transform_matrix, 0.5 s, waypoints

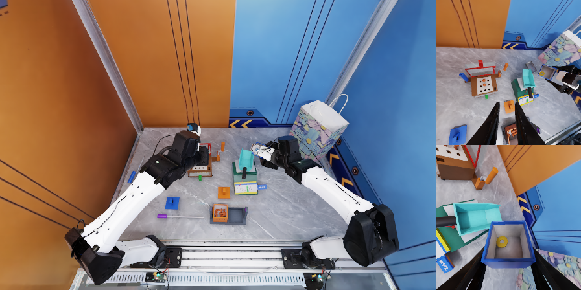R 395 -157 212, 75 29 -59, 66 -36 66, 62. L 313 115 323, 74 -32 -59, -21 -94 25, 23. Camera -124 54 879, 64 1 -76, 1 -100 0
right matrix: 0.023 0.661 0.750 0.395 0.884 -0.363 0.293 -0.157 0.466 0.656 -0.593 0.212; gripper: 0.062
left matrix: 0.636 -0.215 0.741 0.313 0.057 -0.945 -0.322 0.115 0.769 0.247 -0.589 0.323; gripper: 0.023

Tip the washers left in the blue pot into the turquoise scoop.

right matrix: 0.019 0.656 0.754 0.397 0.883 -0.365 0.295 -0.156 0.468 0.660 -0.587 0.217; gripper: 0.021
left matrix: 0.637 -0.214 0.740 0.313 0.056 -0.945 -0.322 0.115 0.769 0.246 -0.590 0.322; gripper: 0.024
